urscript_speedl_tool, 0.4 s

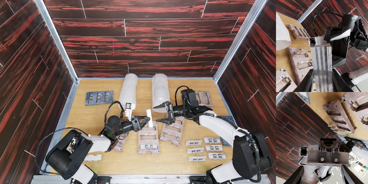R 98 682 402, -95 32 4, 19 65 -74, 62. L 42 699 383, 92 0 38, 24 -78 -57, 28. Camera 890, 0 78 63, 100 1 0

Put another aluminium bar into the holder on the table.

speedl(in_tool([0.002, 0.000, -0.001, 0.00, 0.00, -0.01]), a=5) # right
rq_move(77) # right
speedl(in_tool([0.003, 0.001, 0.002, -0.01, 0.00, 0.01]), a=5) # left
rq_move(255) # left
